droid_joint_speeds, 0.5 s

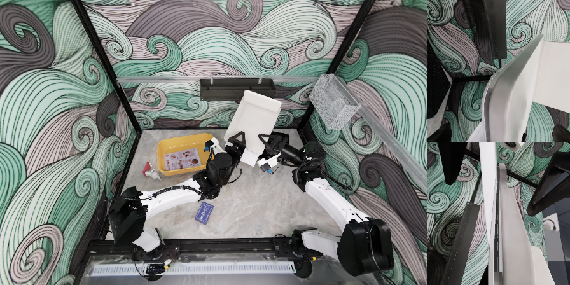R joints 7 69 43 38 -48 -105, 332 -137 370, 56 82 15, -42 13 90, 14. L joints -58 88 62 27 -31 -84, 324 -52 352, 89 -46 3, -7 -7 100, 91. Camera -135 60 891, 65 -1 -76, -1 -100 0

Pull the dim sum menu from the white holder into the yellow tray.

[0.00, 0.01, 0.00, 0.03, 0.00, 0.01, 1.00, 0.00, 0.00, 0.00, 0.00, 0.00, 0.00, 0.00]
